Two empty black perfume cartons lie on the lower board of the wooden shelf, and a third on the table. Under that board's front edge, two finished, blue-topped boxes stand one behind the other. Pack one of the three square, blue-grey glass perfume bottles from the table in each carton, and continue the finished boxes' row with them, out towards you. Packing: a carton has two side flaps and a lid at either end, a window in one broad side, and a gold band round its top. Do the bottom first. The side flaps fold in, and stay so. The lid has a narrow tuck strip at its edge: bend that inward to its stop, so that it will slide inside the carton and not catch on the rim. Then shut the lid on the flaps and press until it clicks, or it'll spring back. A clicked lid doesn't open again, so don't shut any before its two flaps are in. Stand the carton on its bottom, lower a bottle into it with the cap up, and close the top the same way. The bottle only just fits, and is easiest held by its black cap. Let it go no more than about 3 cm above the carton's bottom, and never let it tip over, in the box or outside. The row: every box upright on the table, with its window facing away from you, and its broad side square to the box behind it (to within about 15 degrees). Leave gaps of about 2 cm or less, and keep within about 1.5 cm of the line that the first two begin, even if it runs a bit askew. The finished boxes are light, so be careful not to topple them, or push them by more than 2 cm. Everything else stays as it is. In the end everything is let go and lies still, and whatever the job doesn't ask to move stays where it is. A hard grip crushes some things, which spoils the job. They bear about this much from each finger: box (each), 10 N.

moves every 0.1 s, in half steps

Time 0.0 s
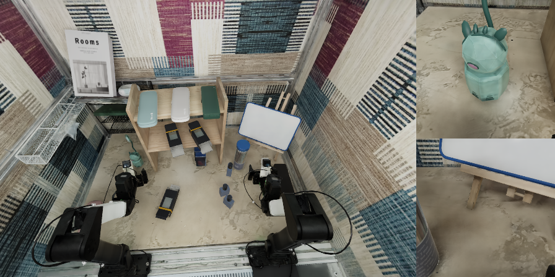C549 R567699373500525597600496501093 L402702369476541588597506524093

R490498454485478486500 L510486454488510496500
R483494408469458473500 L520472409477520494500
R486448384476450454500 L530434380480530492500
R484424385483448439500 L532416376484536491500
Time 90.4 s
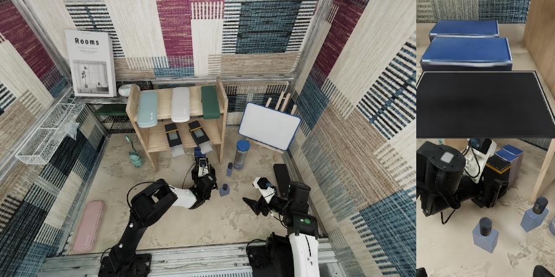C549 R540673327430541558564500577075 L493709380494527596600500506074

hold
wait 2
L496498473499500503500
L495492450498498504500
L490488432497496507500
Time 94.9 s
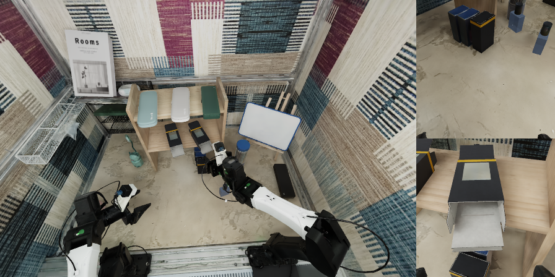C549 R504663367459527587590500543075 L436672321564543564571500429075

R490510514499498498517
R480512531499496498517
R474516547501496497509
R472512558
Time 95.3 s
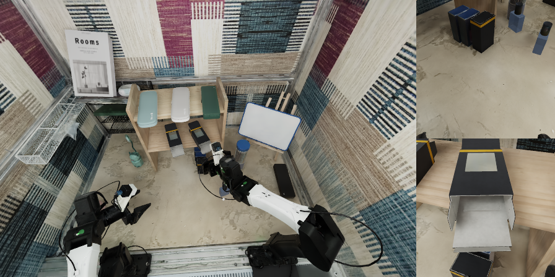C549 R502667369458531586590499544092 L436672321564543564571500429075

R476496560506496501500
R477486559507498503500
R477480555507498503500
R478482549507498503500
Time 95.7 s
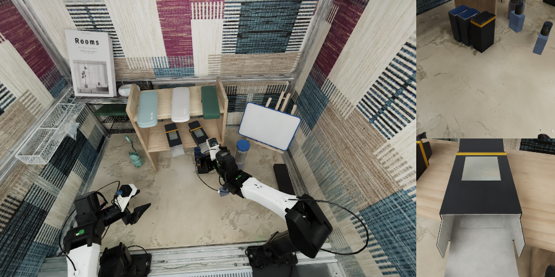C549 R498668376457531585589499545092 L436672321564543564571500430075

R480484548506498501500
R482486551
R482488551
R484490547
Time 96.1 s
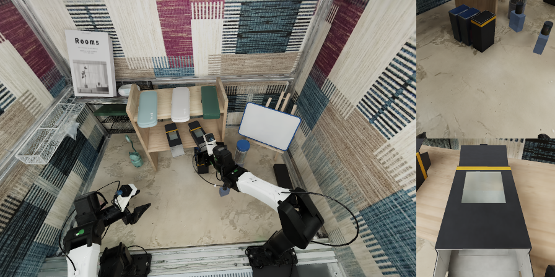C549 R495667382457530585589499546092 L436672321563543564571500430075

R485492542
R491494533
R494494531
R494494531
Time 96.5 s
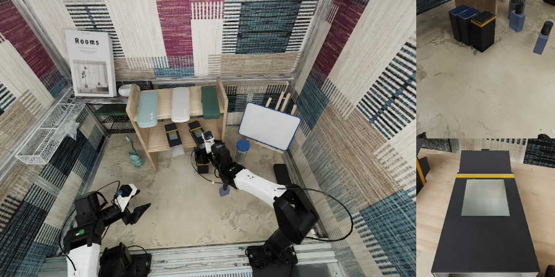C549 R494667384456530585589499546092 L436672321563543564571500430075

R492492534
R492494534
R494498533
R498500528
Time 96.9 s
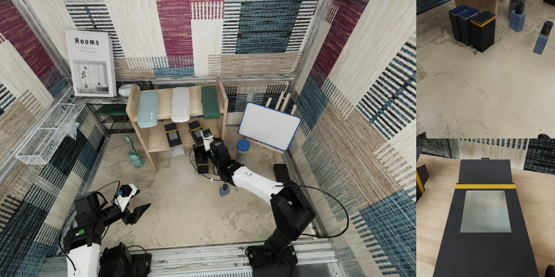C549 R492666387456529585589499546092 L436672321563543564571500430075

R500502524
R499502520
R501500519
R501500519
R501500519
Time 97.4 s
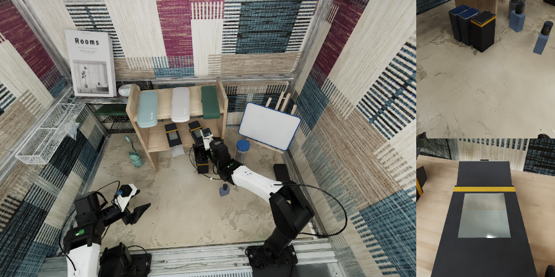C549 R492666388456529585589499546092 L436672321563543564571500430075

R500502514
R500502507
hold
hold
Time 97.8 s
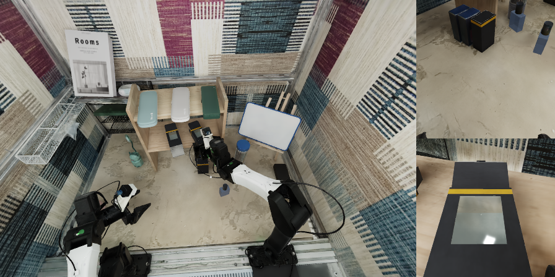C549 R492667390457529585589498546092 L436672321563543564571500430075

hold
hold
hold
hold
R500502500500502500495 L500500500501500502518
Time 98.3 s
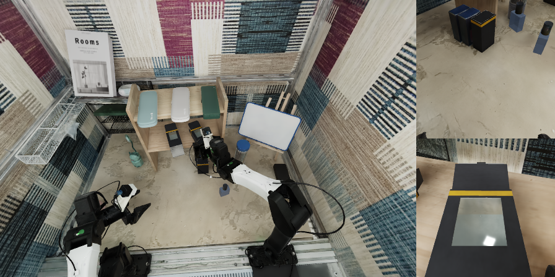C549 R492666390457529585589498546091 L436672321563543564571500430079

R501502502500502500495 L500500500501500502518
R500502500500502500495 L500500500501500502509
R500500500501500502495
R500500500501500502495
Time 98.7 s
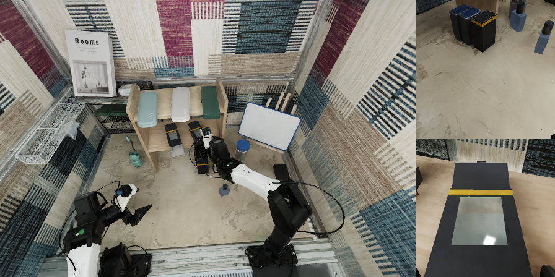C549 R492667390457529585589498546083 L436672321563543564571500430092

R499500498501500502495
R500500500501500502495
R500500500500500500495
R499502498500500500495
